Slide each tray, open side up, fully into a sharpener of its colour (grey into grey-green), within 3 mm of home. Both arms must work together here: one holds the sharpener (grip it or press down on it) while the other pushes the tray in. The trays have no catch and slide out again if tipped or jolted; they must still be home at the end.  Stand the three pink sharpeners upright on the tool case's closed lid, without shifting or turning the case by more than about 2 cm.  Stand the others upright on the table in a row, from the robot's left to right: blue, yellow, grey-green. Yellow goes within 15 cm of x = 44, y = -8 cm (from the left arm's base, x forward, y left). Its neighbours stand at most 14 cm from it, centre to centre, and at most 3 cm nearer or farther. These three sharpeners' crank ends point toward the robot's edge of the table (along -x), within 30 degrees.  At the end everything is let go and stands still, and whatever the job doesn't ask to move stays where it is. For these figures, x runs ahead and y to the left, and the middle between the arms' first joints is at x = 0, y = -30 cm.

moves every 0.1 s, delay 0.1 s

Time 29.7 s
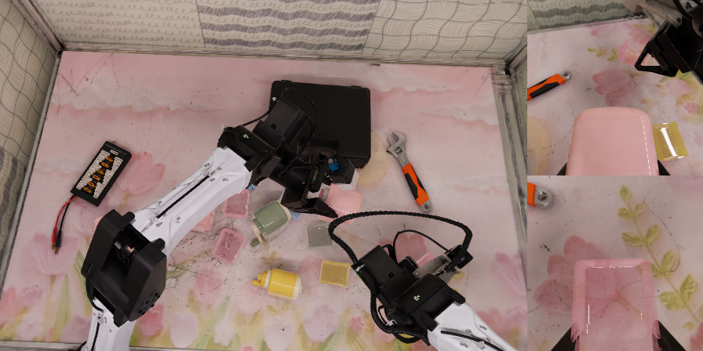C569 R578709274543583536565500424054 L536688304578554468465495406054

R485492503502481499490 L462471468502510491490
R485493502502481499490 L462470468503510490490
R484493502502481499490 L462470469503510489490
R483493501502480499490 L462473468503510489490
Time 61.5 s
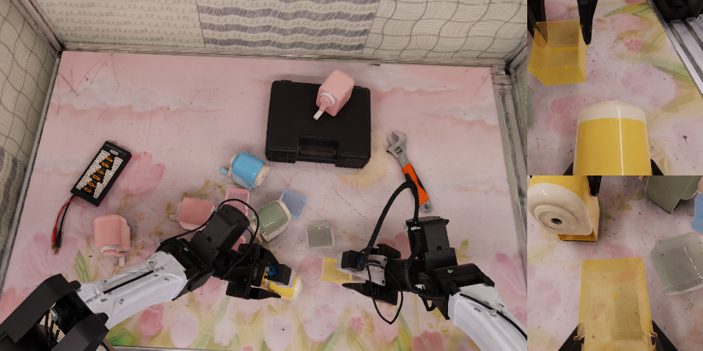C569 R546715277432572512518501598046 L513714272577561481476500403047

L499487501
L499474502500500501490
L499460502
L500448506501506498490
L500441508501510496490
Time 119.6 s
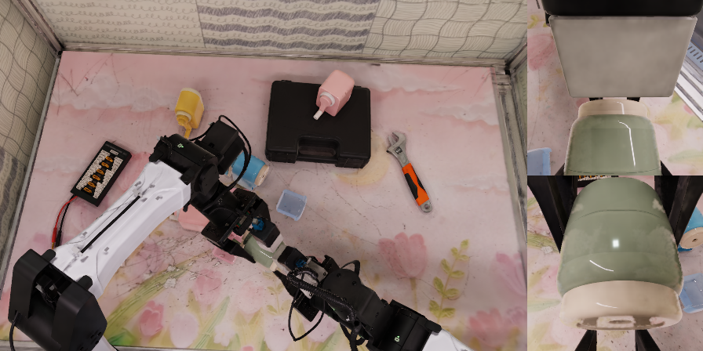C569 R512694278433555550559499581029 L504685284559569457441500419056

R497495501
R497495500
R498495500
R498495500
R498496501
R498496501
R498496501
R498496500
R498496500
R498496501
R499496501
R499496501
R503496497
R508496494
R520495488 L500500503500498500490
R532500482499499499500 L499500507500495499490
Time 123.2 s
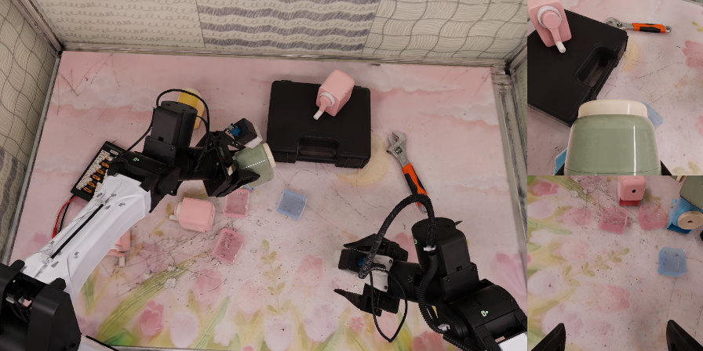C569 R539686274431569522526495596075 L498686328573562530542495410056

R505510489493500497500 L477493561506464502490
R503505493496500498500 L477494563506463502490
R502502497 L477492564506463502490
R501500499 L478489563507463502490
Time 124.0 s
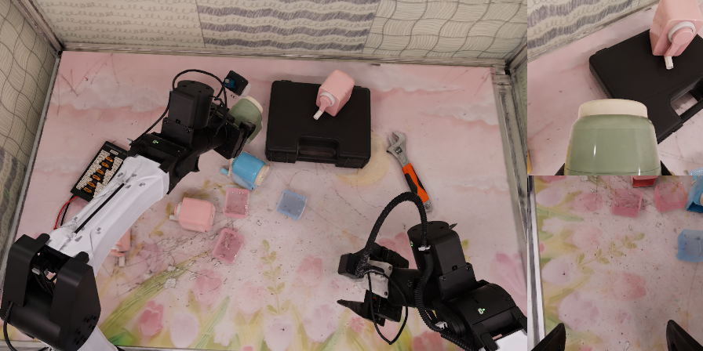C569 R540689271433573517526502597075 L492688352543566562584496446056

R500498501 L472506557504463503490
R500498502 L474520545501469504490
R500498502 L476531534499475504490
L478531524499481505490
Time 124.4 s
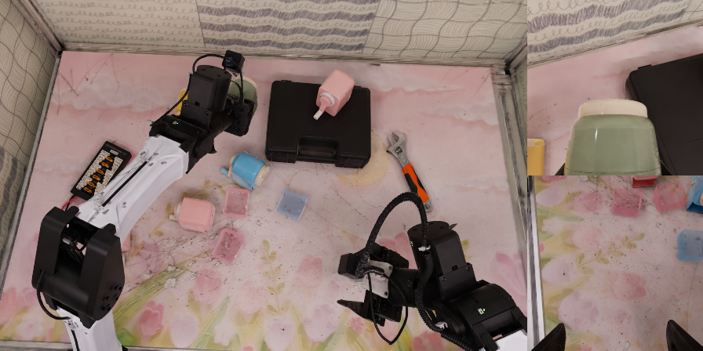C569 R540689271433573517526501597075 L490695363526569567594496467056

L481527520501485504490
L483520518503488504490
L485514518505490503490
L486508518506491503490
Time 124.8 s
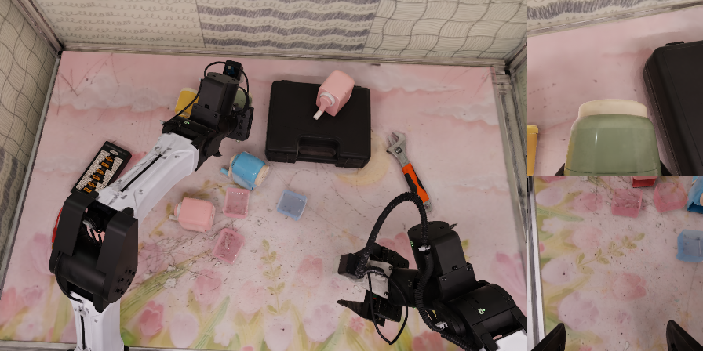C569 R540689271433573517526501597075 L489706364521575563596497472056

L486508518506492503490
L486509518507492503490
L486510518507492503490
L486510517507492503490
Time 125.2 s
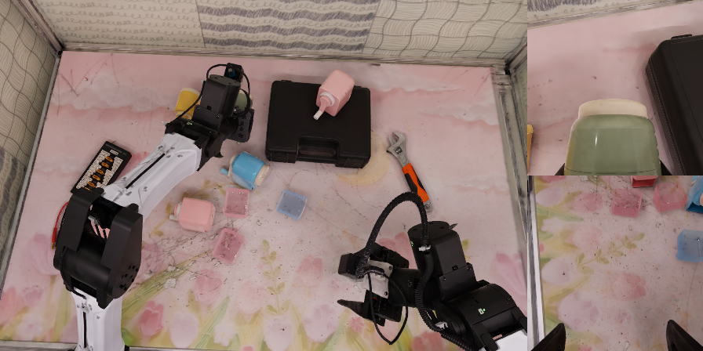C569 R540689271433573517526501597075 L489708364521575563596496473056

L485509516506492503490
L485508515506492503490
L485508515507492503490
L485509515507493503490
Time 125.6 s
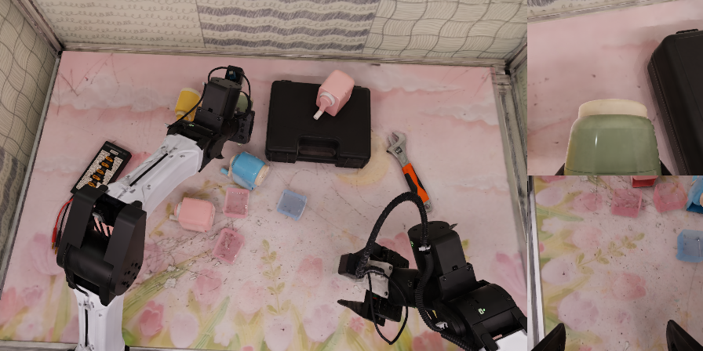C569 R540689271433573517526501597075 L489711364521575563596496473056

L485509515507493503490
L485506516506493503490
L485503516507493503490
L485500516507493503490
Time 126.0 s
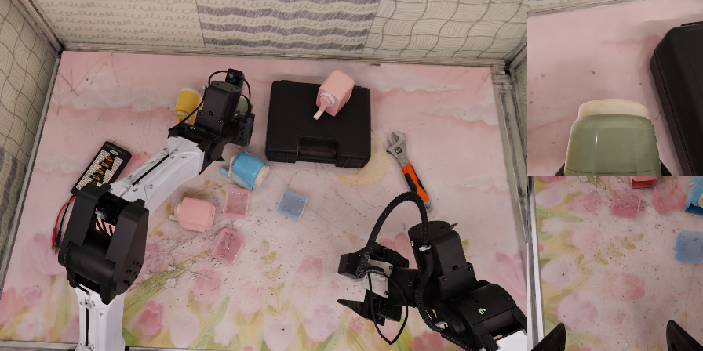C569 R540689271433572517526501597075 L489713364521575563596496473056

L485499516507493503490
L485500515507493503490
L487501513506493503490
L489500510504494503490
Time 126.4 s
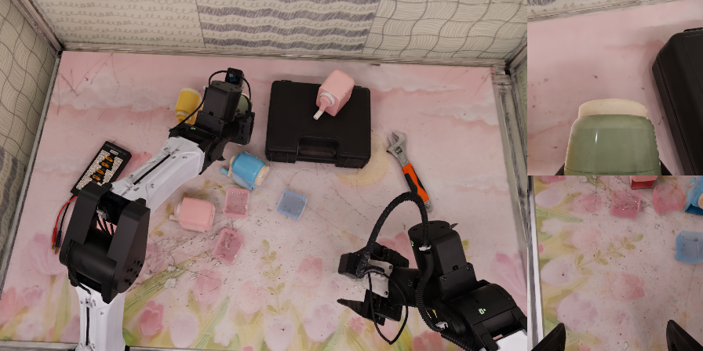C569 R540689271433572517526501597075 L489713366519573565597498475056

L491499508503496502490
L493497505502497501490
L496496504
L499497502
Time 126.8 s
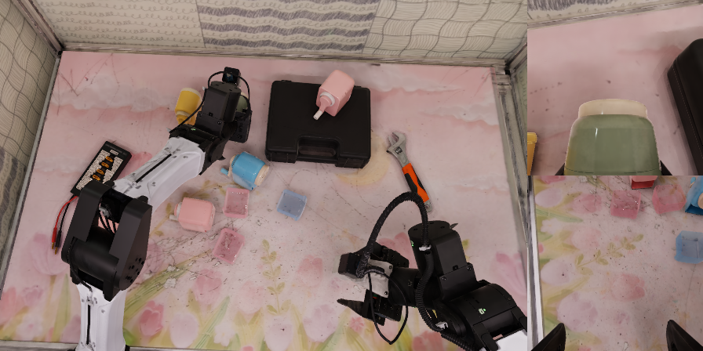C569 R540689271433572517526501597075 L486714368514572568598501479056

L501498500
L502498499
L502498500
L502498499
L502498500
L502498500
L502498500
L502498500
L502498500
L502498500
L502499499
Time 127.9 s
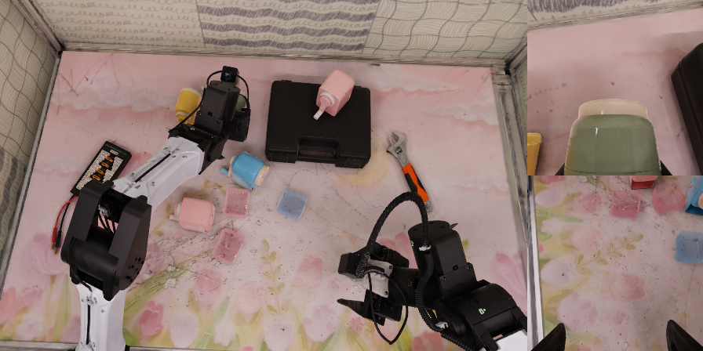C569 R540689271433572517526501597075 L486713368514572568598501479056

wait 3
R495503501500498500500 L500503499
R489506503500495500500 L500506500
R484509505500492500500 L500507500
R481510505500491500500 L500509500
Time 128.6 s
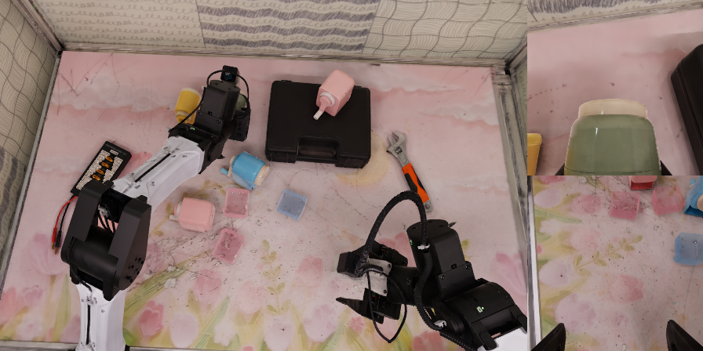C569 R539689272433572517525500597075 L486713368514572568598501479056

R481509504501491501500 L500510500
R485505502501493502500 L500510500
R487503502501493502500 L500510500
R487503501500493502500 L500510499
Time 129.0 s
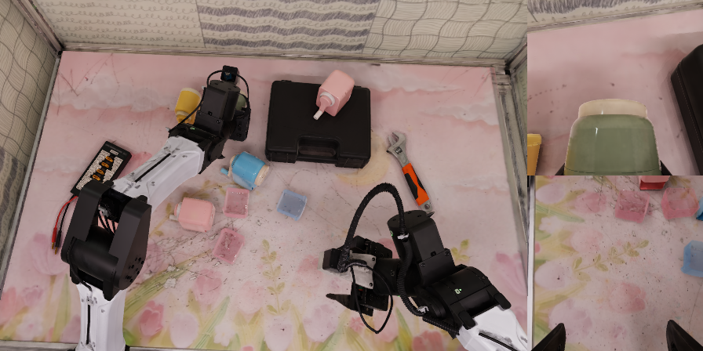C569 R535693274433573512518500598075 L486713368514572568598501479056

R487504500499493502500 L500510499
R487504498499493502500 L500510498
R489502497499494502500 L499508498
R489502497499494502500 L499504499
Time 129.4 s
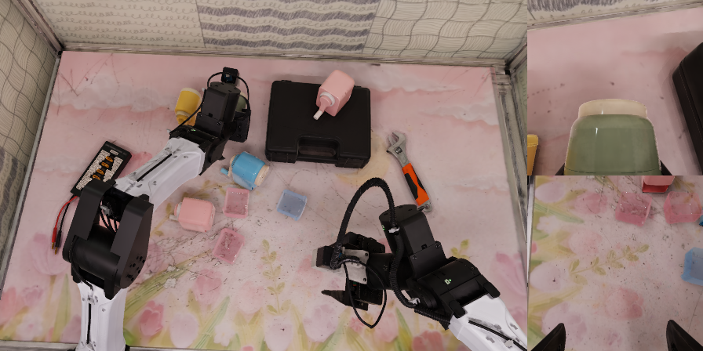C569 R532694276433574510514499599075 L486715368514571569598501479056

R489502497499494502500 L499503499
R490502496498495502500 L500503498
R492502495498496502500 L500503498
R494500495498497502500 L500503498
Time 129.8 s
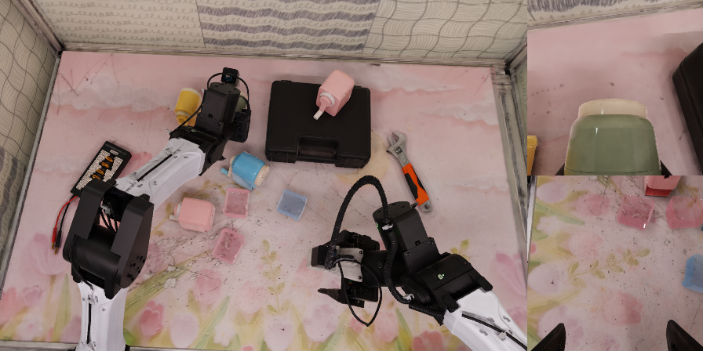C569 R531694276433573509511499599075 L486715369514571569598501479056

R495500494498497502500 L499503498
R495501494497497502500 L499503498
R495501494497497502500 L499503498
R496501495498498502500 L499503498
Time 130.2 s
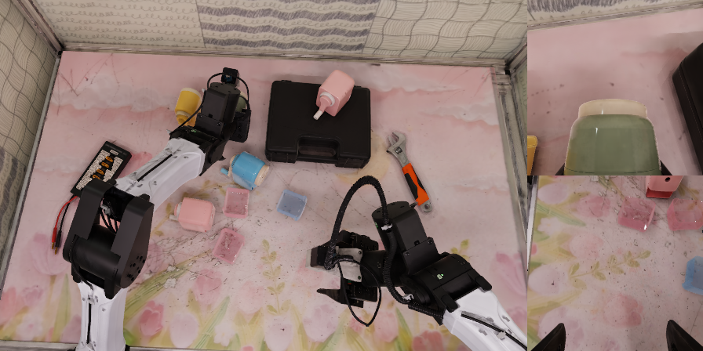C569 R530694276432573507510499600075 L486715369514571569598501479056

R498501497 L499503498
R499500498 L500503498
R500501498 L499503498
R501502499 L499503498
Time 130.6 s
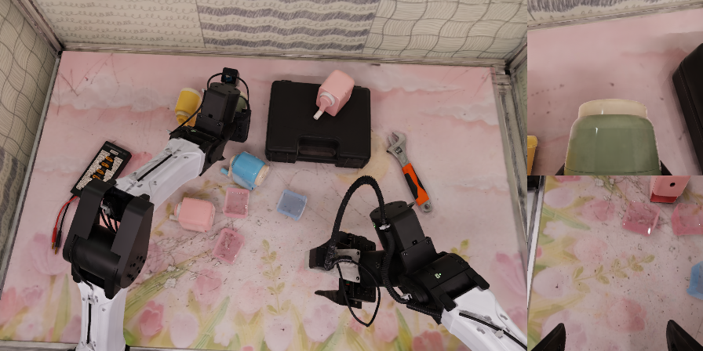C569 R529694275431572506508500600075 L486715369514571569598501479056

R501502499 L499503498
R501502499 L500503498
R501502499 L500503498
R501502499 L499503498
R501502499 L499503499
R501502499 L499503499
R501502499 L499502498
R501502499 L499502498
L500502498
L500502498
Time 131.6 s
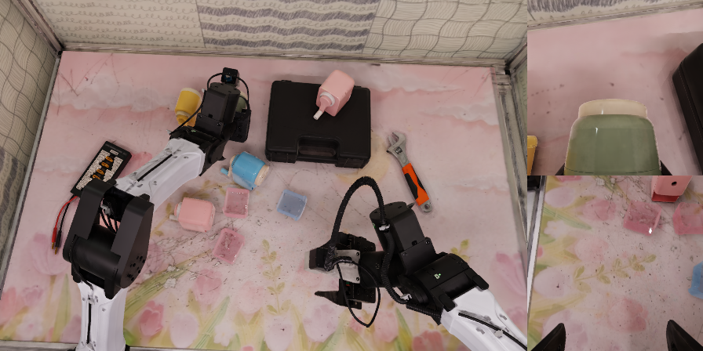C569 R529695275431572506508500600075 L486715369514571569598501479056

L500502498
L499502499
L499502499
L499502499
L500501499499500500521
L500499499499500500521
L500496499499500500519
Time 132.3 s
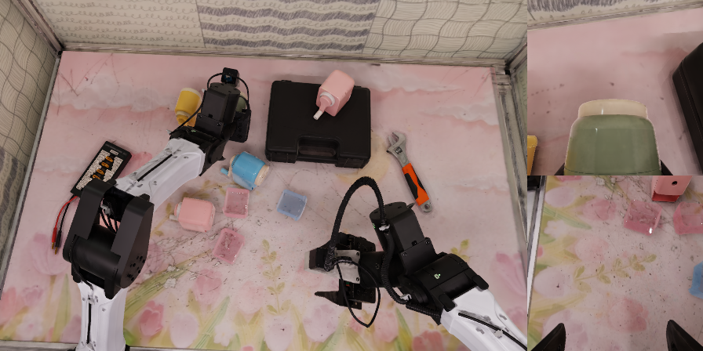C569 R529695275431572506508500600075 L486717367513573567598501479075

L501486503
L503466506505500498500
L503450507506500497500
L504425508508500497500
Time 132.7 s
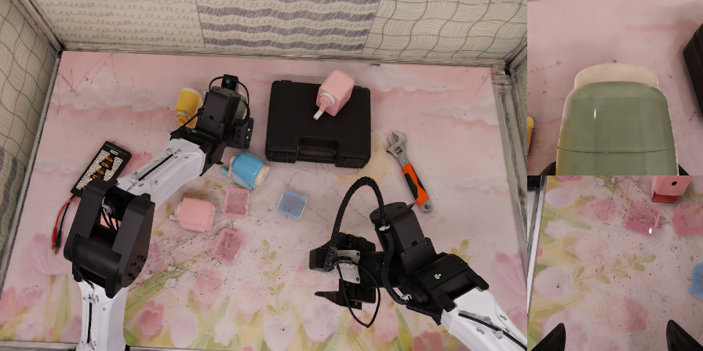C569 R529694275431572506508500600075 L484720364511577562598503479076

L505423513510500495500
L506426515513500494500
L505417512513500495500
L505416505509503496500
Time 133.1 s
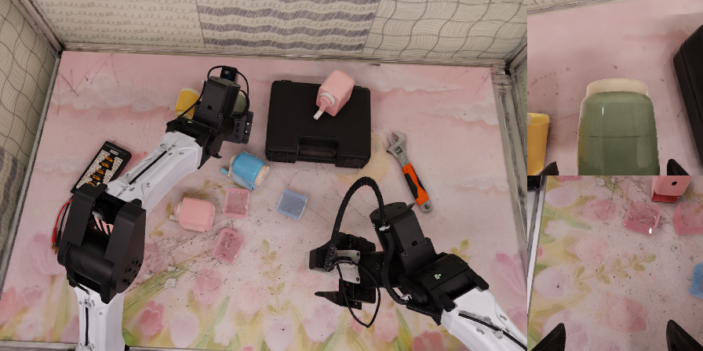C569 R529694275431572506508500600075 L484711364511578561598503478076

L505422506509503496500
L505415501509506495500
L504429490506513496505
L505439482503519497505
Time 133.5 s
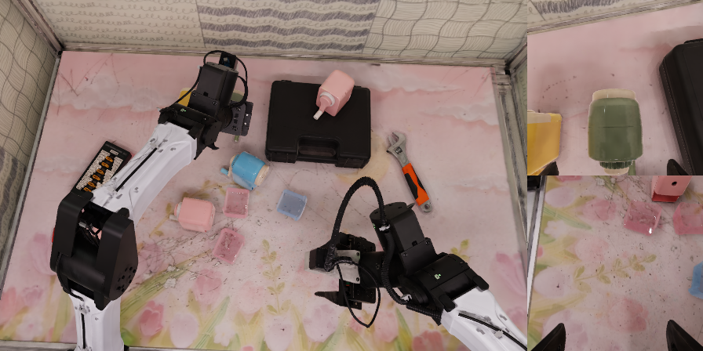C569 R529695275431572506508500600075 L485699362514580559596502474078

L506449475501523498500
L504455474501525499500
L504460473501526500500
L505463471501526500500
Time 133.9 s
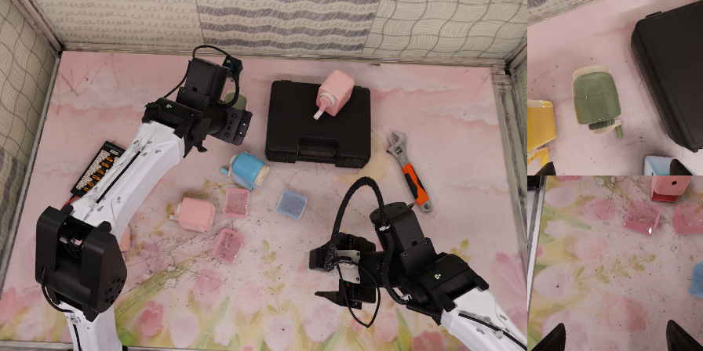C569 R529695275431572506508500600075 L486694353525585547588500453080

L505466470500527501500
L505468469500527501500
L504469469501527501500
L504466471502527501500
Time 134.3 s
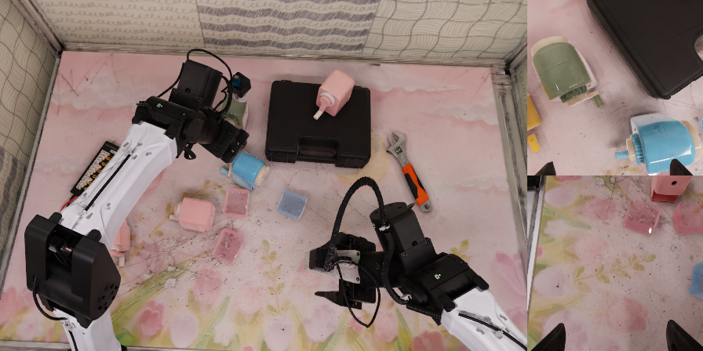C569 R529695275431572506508500600075 L486695342530590530574498433080

L504464471503527501500
L504465471503527502500
L505466472504527502500
L506467472505527502500
